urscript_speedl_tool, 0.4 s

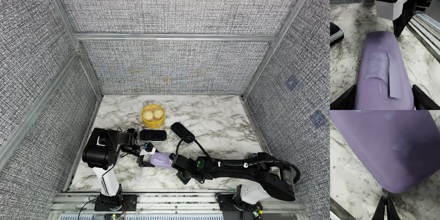R 94 849 258, -23 95 23, 68 -2 73, 3. L -55 840 334, 88 43 -21, -23 1 -97, 82. Camera 877, 0 77 64, 100 0 0

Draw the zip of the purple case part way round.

speedl(in_tool([0.023, -0.051, 0.008, -0.24, 0.01, 0.64]), a=5) # right
rq_move(255) # right
speedl(in_tool([0.006, 0.001, -0.001, 0.01, 0.06, 0.04]), a=5) # left
rq_move(87) # left
